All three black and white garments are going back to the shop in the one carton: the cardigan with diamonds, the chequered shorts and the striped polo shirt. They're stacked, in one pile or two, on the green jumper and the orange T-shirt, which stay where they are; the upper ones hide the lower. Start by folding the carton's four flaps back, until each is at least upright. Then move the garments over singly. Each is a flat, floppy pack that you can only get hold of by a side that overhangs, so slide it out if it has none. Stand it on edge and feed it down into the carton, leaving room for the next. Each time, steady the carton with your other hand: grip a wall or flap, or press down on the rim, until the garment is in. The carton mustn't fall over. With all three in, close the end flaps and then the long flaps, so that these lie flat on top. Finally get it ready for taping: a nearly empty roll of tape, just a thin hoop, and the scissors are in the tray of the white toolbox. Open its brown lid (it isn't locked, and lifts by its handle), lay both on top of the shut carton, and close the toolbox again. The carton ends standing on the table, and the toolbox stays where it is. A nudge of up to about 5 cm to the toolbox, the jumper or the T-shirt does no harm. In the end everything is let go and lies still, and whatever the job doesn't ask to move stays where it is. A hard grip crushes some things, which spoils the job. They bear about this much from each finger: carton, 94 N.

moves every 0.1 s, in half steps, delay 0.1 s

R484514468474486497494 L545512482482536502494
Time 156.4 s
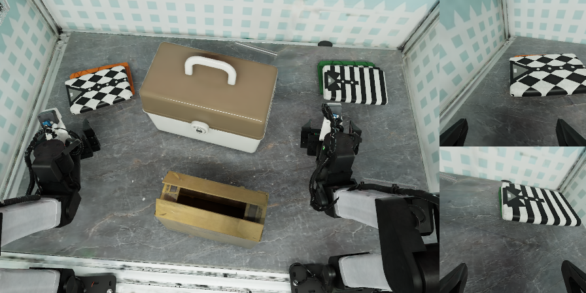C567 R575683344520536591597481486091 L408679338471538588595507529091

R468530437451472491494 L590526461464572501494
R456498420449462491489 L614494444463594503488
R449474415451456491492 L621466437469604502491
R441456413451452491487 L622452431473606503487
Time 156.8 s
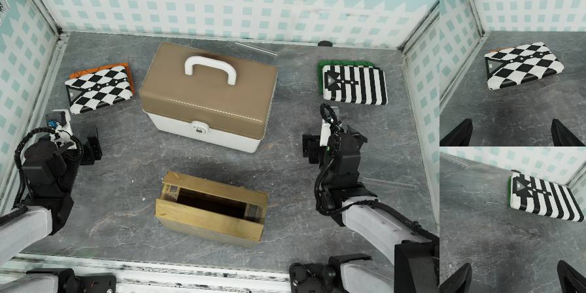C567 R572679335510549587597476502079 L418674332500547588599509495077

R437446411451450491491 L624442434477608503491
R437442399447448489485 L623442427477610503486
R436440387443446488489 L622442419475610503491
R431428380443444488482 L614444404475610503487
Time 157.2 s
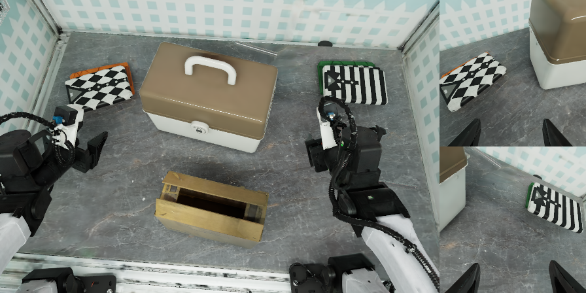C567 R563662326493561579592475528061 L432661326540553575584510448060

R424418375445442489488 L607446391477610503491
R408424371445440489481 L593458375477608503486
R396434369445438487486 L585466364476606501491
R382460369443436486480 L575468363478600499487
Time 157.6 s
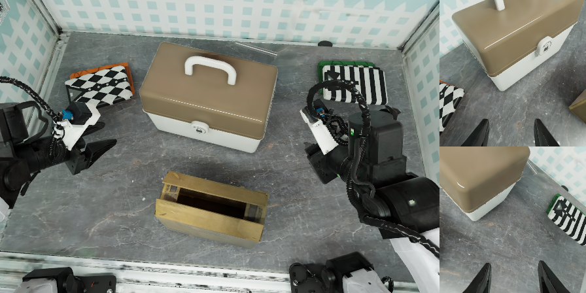C567 R547642311473573562577478560037 L443650317567560544549510413043

R378478373444436484487 L570464366480594495491
R375498375446438483482 L561466387485578494491
R375502377448442483488 L551468408485562492495
R387502390456450484488 L533476434489540492500
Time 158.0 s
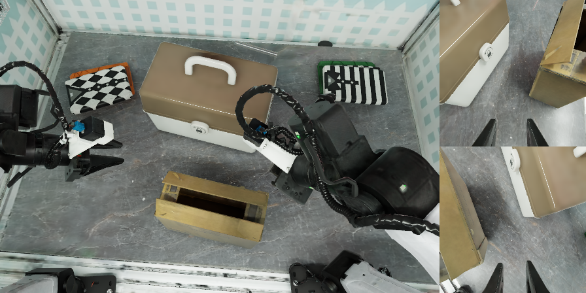C567 R523638295462588528545491589013 L452646306576564512510506401030

R400496404461458487493 L518482452489524492500
R427496428471470490490 L511486465491512491500
R445496444477478493495 L509484475491508491500
R475496462485488494500 L511484481493506491500
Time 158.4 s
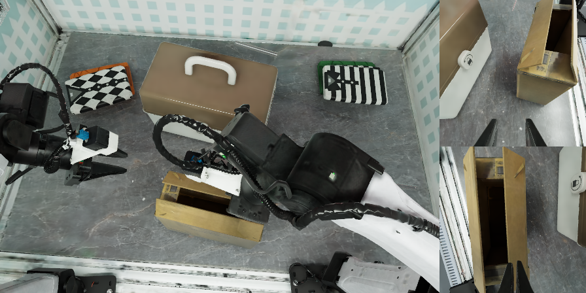C567 R508638285463593509526501597000 L453646302576564505502505400030

R493496475488494496500 L510484483491504491500
R504496482492500497500 L508486485493502491500
R506496485492500499500 L508490489495502493500
R504496486494500499500 L505494493
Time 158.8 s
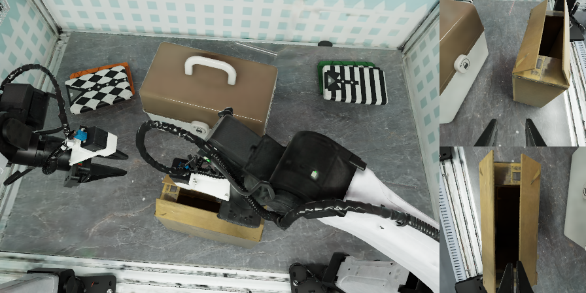C567 R506638283464593505522504597000 L454644301579562502500503400030

R504494488 L503498496
R503496490 L500500500
R501498492
R501502494
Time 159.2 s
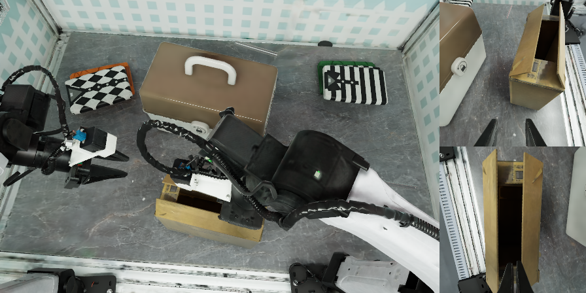C567 R506637282464593503522506597000 L454644300580561501500501400030

hold
hold
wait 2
R474518511503502508500
R451536520506502517500
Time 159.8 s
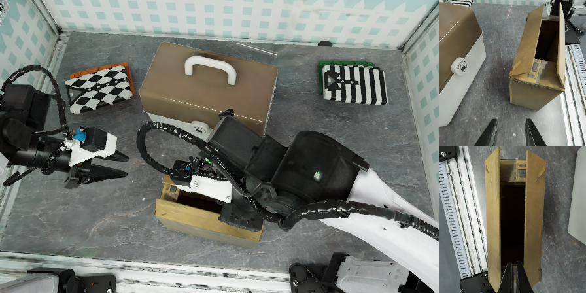C567 R506637282464593502522506597000 L454644300580561501500501400030

R445562519506502515500
R448572515504502515500
R460564511504500513500
R471556508503500510500
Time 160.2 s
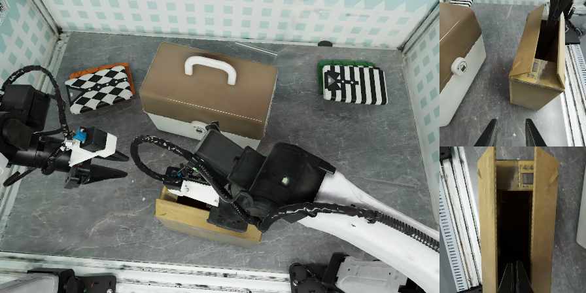C567 R501651282464593501523508597000 L454644300580561501500502400030

R475530507503500508500
R477508507505500509500
R475490509505500509514
R476486511503500506509
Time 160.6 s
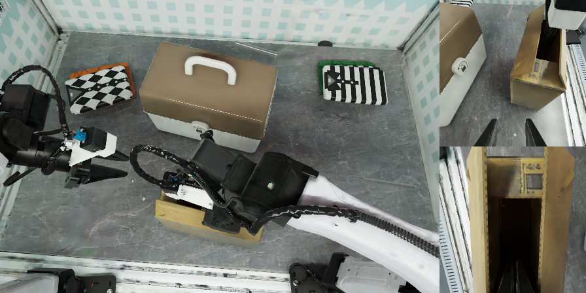C567 R498655282463593501522508597002 L454644300580561501500502400030

R465476518506500513525
R455470520508500519518
R451466522510500534533
R444462525514500546523
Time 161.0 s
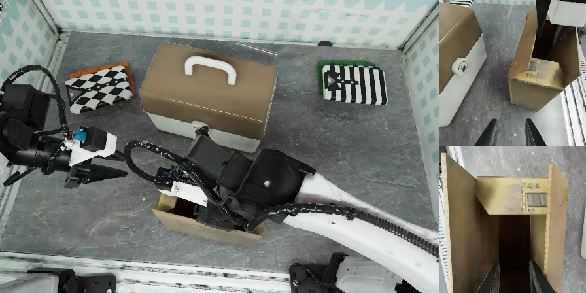C567 R494652284457590502522508597037 L454644300580561501500502400030

R450460524518500561534
R461454519521500573523
R476452517524500580531
R484456516523500582520
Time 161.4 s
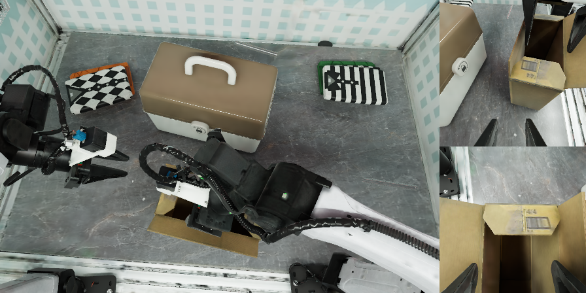C567 R491651284438578506519508598075 L454644300580561501500502400030

R490476511519502567511
R497490508517502555500
R491482509513500540500
R488472515512500528500
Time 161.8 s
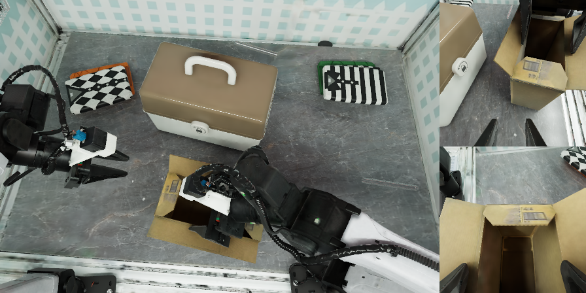C567 R494654283419558511519508598090 L454644300580561501500502400030

R486472514510500519500
R488476513508502515500
R492482511507502511500
R497486510505502509500
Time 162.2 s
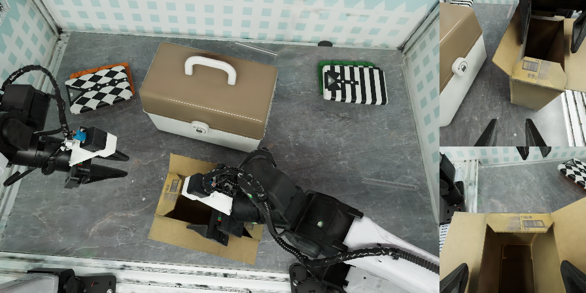C567 R492652284416553511518507598090 L454644300579561501500502400030

R499490508505502507500
R499492506
R500494502
R500494502
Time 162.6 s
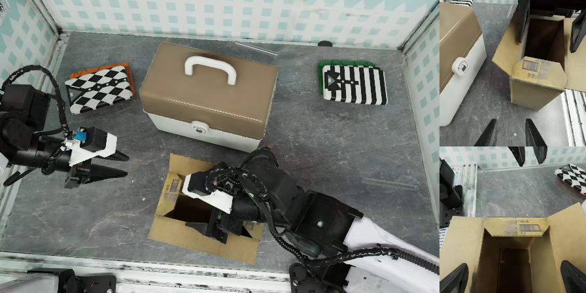C567 R492651285415551513518506598090 L454644300579561501500502400030

hold
hold
hold
hold
R508510497497500492460
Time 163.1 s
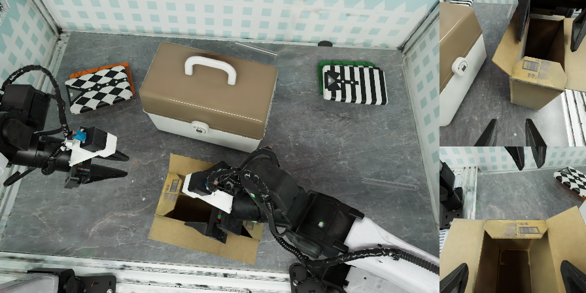C567 R492651285414550513518505598090 L454644300579561501500502400030

R517518496496502485460
R519528496493502475460
R518532498493502465479
R499520508494502467470
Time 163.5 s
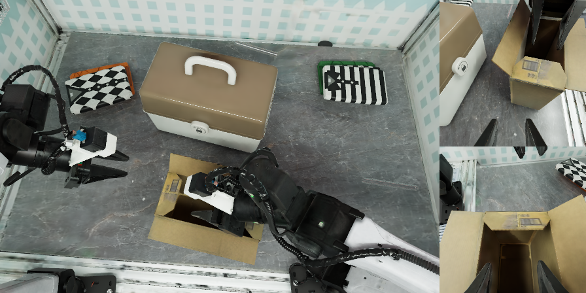C567 R493653285418556512520507598032 L454644300579561501500502400030

R486512516498502471480
R474522513497500477490
R469532508498500482500
R463532503496498483500
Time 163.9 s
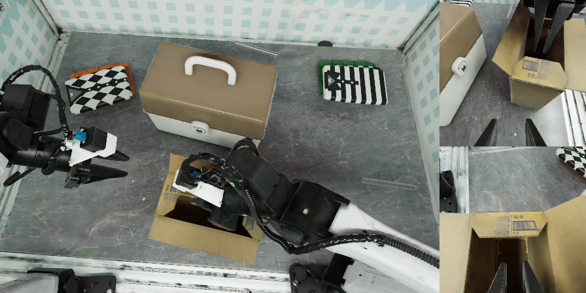C567 R490656287425565512521507597013 L454644300579561501500502400030

R457520504498498486500
R459488509501498492500
R467468508
R473460507
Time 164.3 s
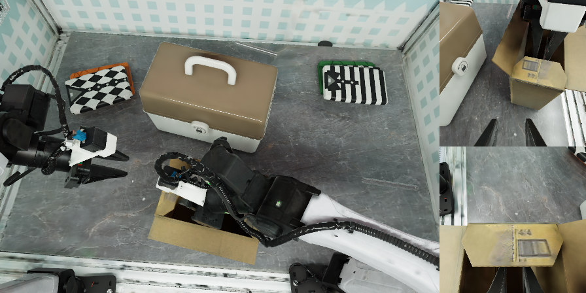C567 R484657288427568510520507598013 L454644300579561501500502400030

R471464506501502496500
R465474505
R463484507499502496500
R459494507
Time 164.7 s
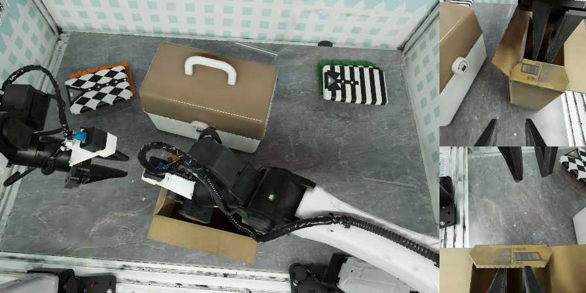C567 R478650290426567511520506598013 L454644300579561501500502400030

R457498508
R455506508499500496500
R455514508
R461526505499500494500
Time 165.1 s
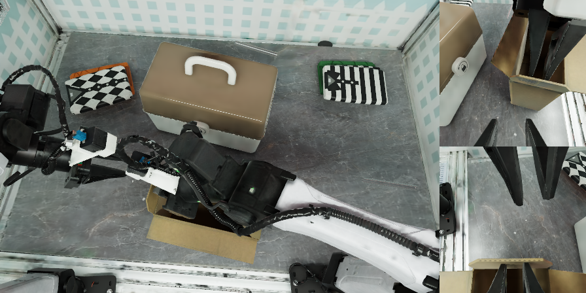C567 R473650291427567511520506598013 L454644300579561501500502400030

R464532501497500492500
R484506500497502496500
R502482500498506500500
R519452496497514508500
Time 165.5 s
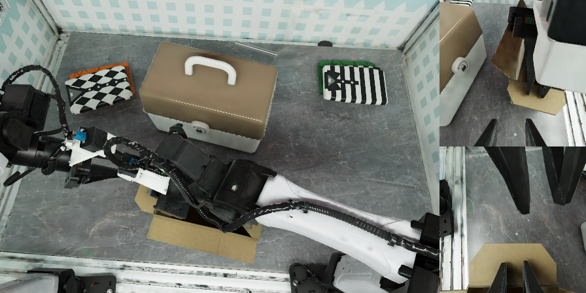C567 R469654292429570509521508598013 L454644300579561501500502400030

R531428494494520513500
R547406492495524522505 L506494497497500504500
R558402491495526526505 L515490492495500505500
R580436490489526525507 L526480487495502507500
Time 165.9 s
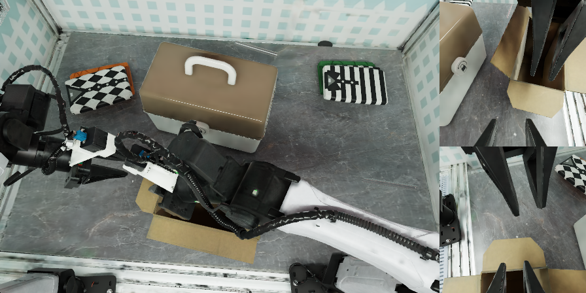C567 R474640290422560515528512595016 L455644299579562500499500400030

R596474491483526520500 L532468488499502510500
R624506492479528519507 L540458489503504510494
R637510490477528523505 L544454486507506509494
R646504481478524529508 L548458486507506509494
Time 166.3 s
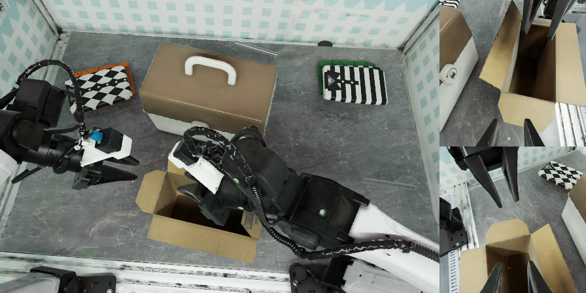C567 R494638289418552525541522589024 L462640297576565494494498400025

R647496473477520535506 L552462487509506509500
R639498472479518534508 L556470487509504509500
R631506471480516532505 L558476489509504509500
R607512472482510526506 L560486488509504507495
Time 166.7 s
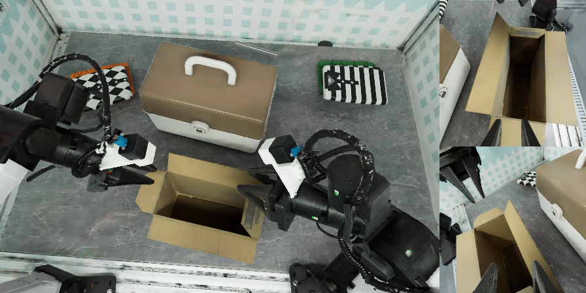C567 R518634290415536539551534579033 L470637293572569490487499401022

R587520469481504520500 L562492490509506507495
R569520467485498518505 L562496492507506507495
R561514468489500519500 L559498496507506505500
R548502472493500519500 L552498501507504505500
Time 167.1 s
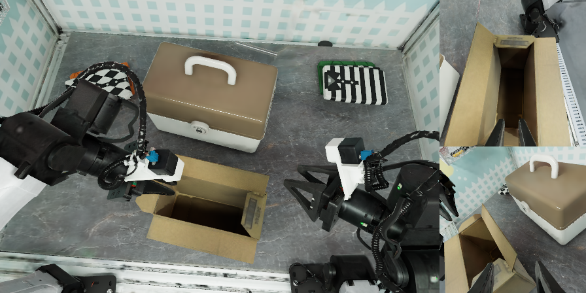C567 R541636292423530556563543564039 L481637287567572484478499402015

R537490477497498520500 L546498502508502503500
R534480490497500520500 L540494505508502501500
R538478501495506522500 L536492505506502499500
R515478494500500518500 L525490509506500499500
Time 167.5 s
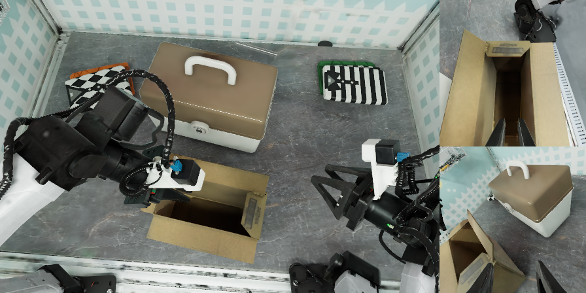C567 R553637295428528563567550555039 L487638285564574482475498403015

R494480487502494514500 L517490512506498497500
R478480481505490511500 L510488513506498497500
R480480485503494510500 L510488513506498497500
R483480490501496510500 L510488513506498497500
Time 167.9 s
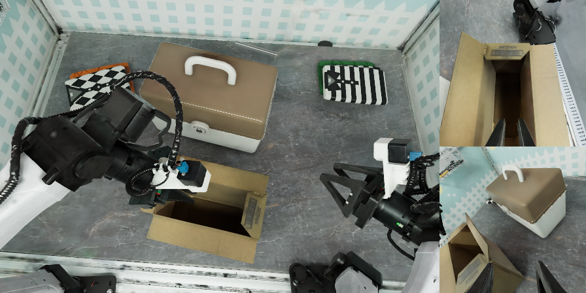C567 R553637294427526563566550556039 L488639285564575482474498403015

R487482490501496510500 L510488513506498497500
R489484492499498510500 L509490511504498497500
R493490495497498508500 L505494507
R496496497497500506500 L503498504
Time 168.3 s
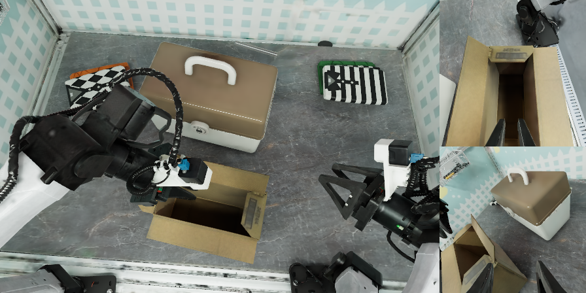C567 R552634293425523562564551558039 L489637286565574484475501403015

hold
hold
hold
hold
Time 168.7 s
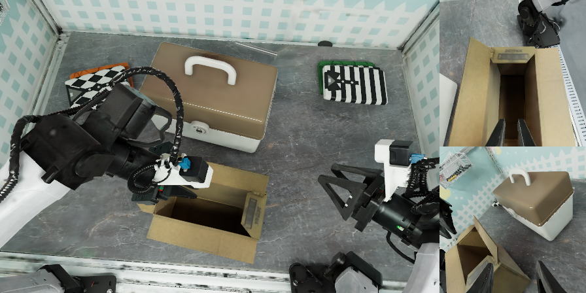C567 R552634293425522562563552557039 L489637287565574484476501403015

R526508532497514510500 L527512510507496495500
R550514563496526518500 L555528523511490489500
R559524574497534524500 L573568510507492493500
R559524574499534524500 L575598494502494498500
R559518572501536522500 L572600487498494502500
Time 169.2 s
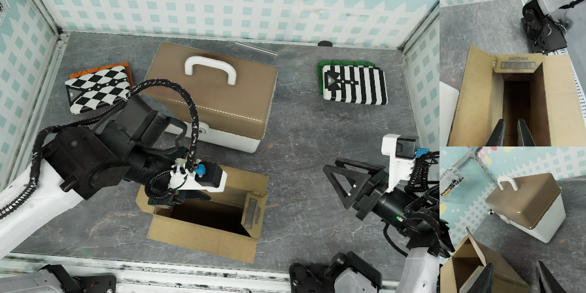C567 R557639300431517570562563546039 L498645285567573486476504403015

R561512575503536521500 L566592489497494504500
R566514577505542521500 L564560490498494502500
R572514582507546521500 L560536488498496502500
R577512587511552524500 L548510490
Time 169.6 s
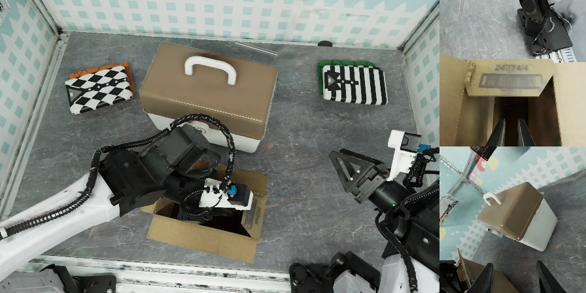C567 R563646309440511579557576533039 L508658281564575483475500403015

R583506590513554524500 L535490495
R592508595514560528500 L528470504
R598504598516564532500 L522460505
R606518601513570540500 L520464503
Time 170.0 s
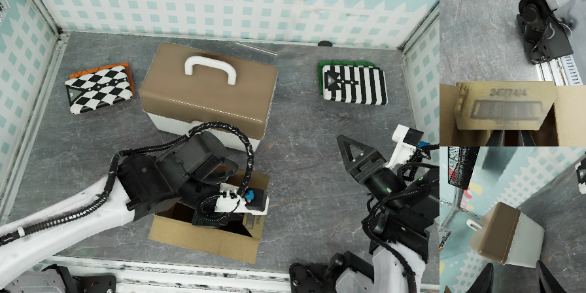C567 R572656322456508589546588514039 L514654280565574484476500403015

R611526603508576545500 L518470500
R615546608502580549500 L521478497500498502500
R617560610497580550500 L523484495
R611542609503576541500 L527490493
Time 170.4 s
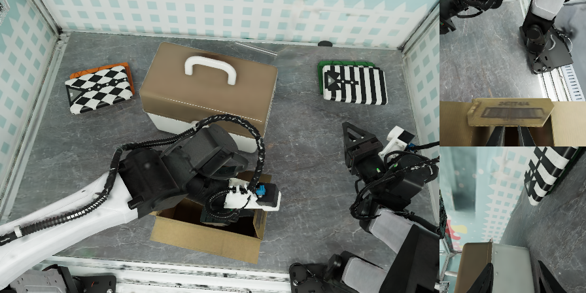C567 R583677337480519596518597484039 L518649280566574485477502403015

R607524609508570531500 L531494494
R587492588516556518500 L533500494500498502500
R571486570517546512500 L535504495
R554478537516534504500 L530514490499500504500
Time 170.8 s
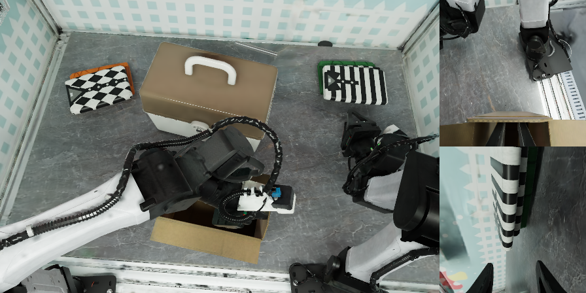C567 R592686351499523597499597477039 L523648279566574485476501403015

R538474519514524500500 L526520487499502506500
R529472506513518496500 L485520490498500516500
R526470505513514494500 L448516495497498524500
R524470505513514492500 L439482504498496528500
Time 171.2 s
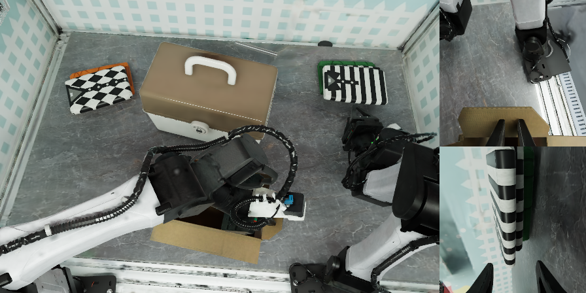C567 R595687354505523597493597477039 L525651276561578483475498403015

R524470505513514492500 L444446509502496529500
R520472505513510492500 L455418518498488518500
R514478504511508493500 L457428521488480515500
R508486501507504495500 L419478520466462516505
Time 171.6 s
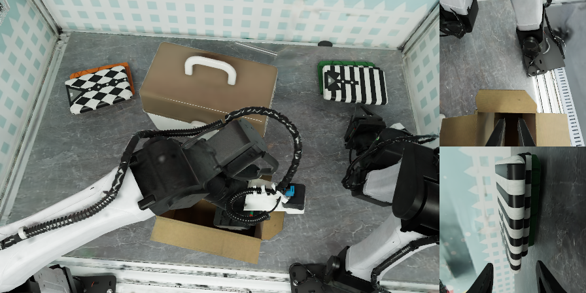C567 R597684355510518598495598482039 L520636278558580486480498402015

R504496501 L392506520448450515505
L371512515438440510507
R496506497 L368490507436438500500
R496508497 L375476500437436492506
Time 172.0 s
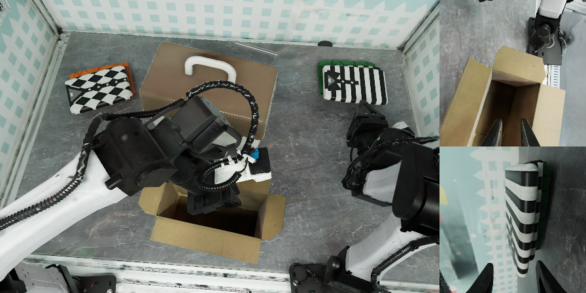C567 R598682355512516598496599484039 L506638284556581484506477403022

R496506497 L379478496435438491500
R496506497 L385486499435438491506
R496506497 L389490501435438491500
R496506497 L394498506437438490506
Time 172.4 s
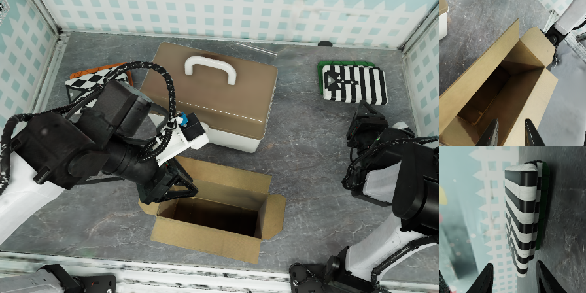C567 R598683355512516598496599484039 L486635289565574485538451422030

R496506497 L398502509439436486500
R498506498 L405524504441438486506
R498506498 L411542500443442488500
R498504498 L430546493453454490500
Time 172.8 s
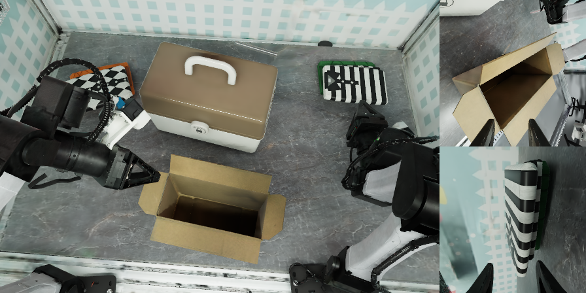C567 R598683355512516598496599484039 L466639295574567492560430461038

L447542491461462491500
L474522484475480491500
L490506483487490492500
L500496484493498491500
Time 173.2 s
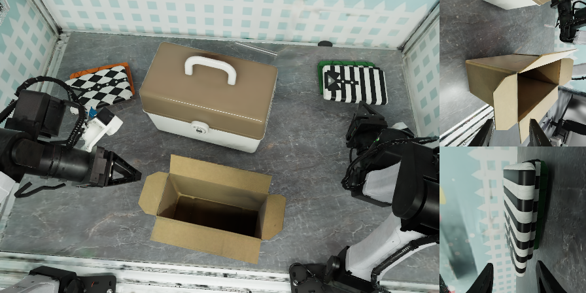C567 R598683355511517598496599484039 L459645296575566495564425482038

L500496484495500493500
L500498484495500493500
L500498484497500496500
L500498486
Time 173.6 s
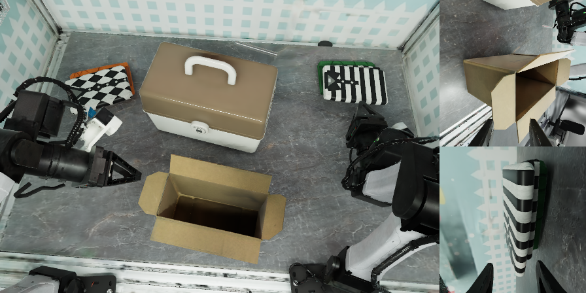C567 R598683355511517598496599483039 L459644296576564494563424483038

L499498490
L499500494
hold
hold
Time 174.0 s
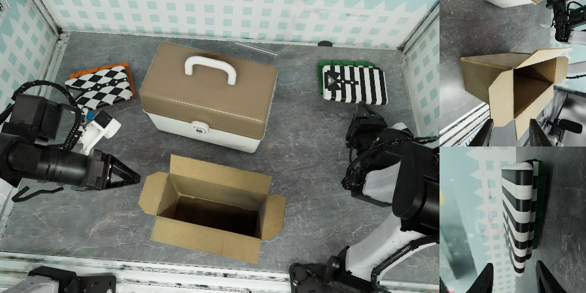C567 R598683355511517598496598483039 L459644294577563494562423483038

hold
hold
R506510517 L503508504502498500519
R512522532 L507516509504496501519
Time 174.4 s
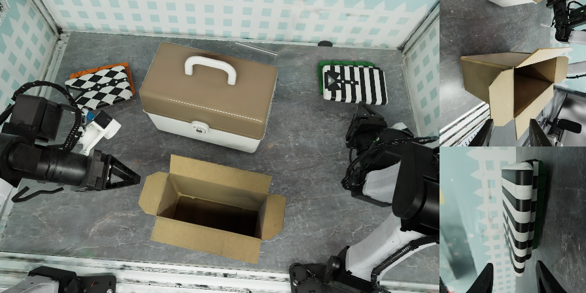C567 R598684355511518598496598483039 L459644294577563494562423484047

R516534547500500502500 L512522514504492501523
R517532555500500500500 L517520520508488499514
R513510556 L533528506506494501505
R509498556 L545536494504498503500
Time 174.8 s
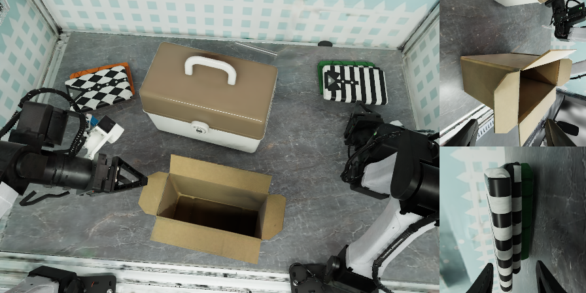C567 R600690361511521597495598480039 L461649293578562495561422486069

R505492553506500499500 L542530489501502504489
R506496549 L531520492501500506490
R506502533 L515492512508496503480
R506506519 L507474525512494502485
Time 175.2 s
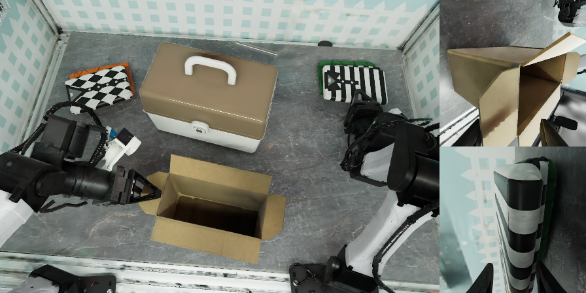C567 R600688369509517598497599483039 L467653289578562490561422486052

R507508509 L503480525510494501484
R505510507 L505486523510496503491
R505504507500504502460 L506494519508496503495
R505500507500504502460 L504494519508496503500
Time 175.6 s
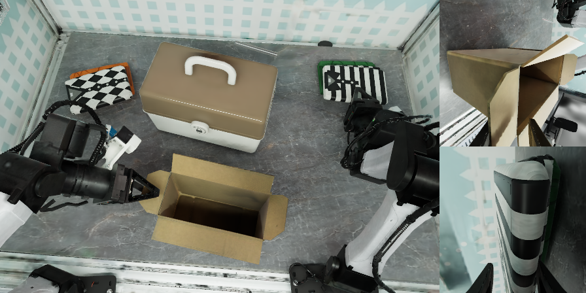C567 R600689369510518598497598482021 L467652290578562492561422487036

R505498507502502500480 L504494519508498503500
R505500505502502502479 L504494517508498503500
R500484502494500501479 L504494517508498503500
R496468497488498502490 L504494517508498503500
